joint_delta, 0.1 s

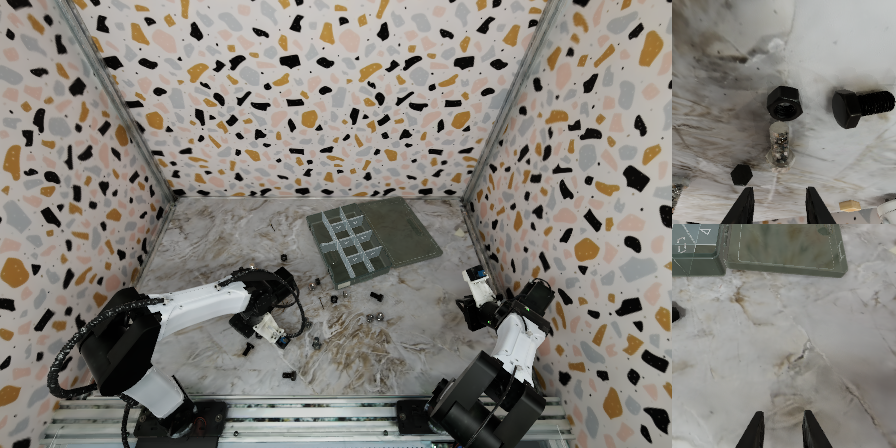R joints -45 66 38 -38 -40 -56, 246 -397 123, 68 24 -69, 33 -94 0, 25. L joints -44 93 57 -58 -21 79, 222 174 65, 20 31 -93, -83 55 0, 32. Camera -131 -47 883, 65 -2 -76, -1 -100 1

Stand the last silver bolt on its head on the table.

R500500500500500500499 L504507488522502504501
